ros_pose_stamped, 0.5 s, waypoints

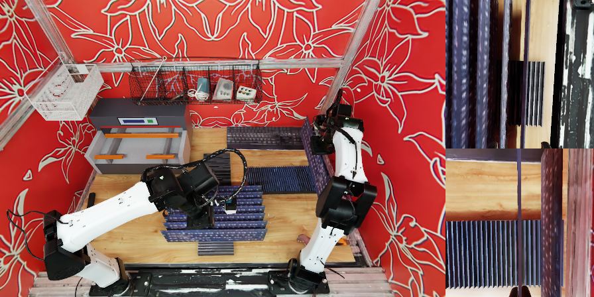R 419 -430 203, 38 -2 -92, 0 -100 2, 2. L 140 -15 216, 1 -38 -92, -100 -3 0, 27. Camera -125 -60 873, 64 1 -76, -1 -100 -2
right_pose: {position: {x: 0.4190, y: -0.4298, z: 0.2032}, orientation: {x: 0.981, y: 0.002, z: 0.194, w: 0.009}}
right_gripper: {position: 0.0023}
left_pose: {position: {x: 0.1401, y: -0.0145, z: 0.2155}, orientation: {x: 0.705, y: -0.681, z: 0.140, w: 0.138}}
left_gripper: {position: 0.0268}

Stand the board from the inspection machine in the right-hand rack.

right_pose: {position: {x: 0.4091, y: -0.4369, z: 0.1740}, orientation: {x: 0.986, y: 0.004, z: 0.168, w: 0.002}}
right_gripper: {position: 0.0000}
left_pose: {position: {x: 0.1354, y: -0.0171, z: 0.1844}, orientation: {x: 0.693, y: -0.700, z: 0.121, w: 0.119}}
left_gripper: {position: 0.0278}
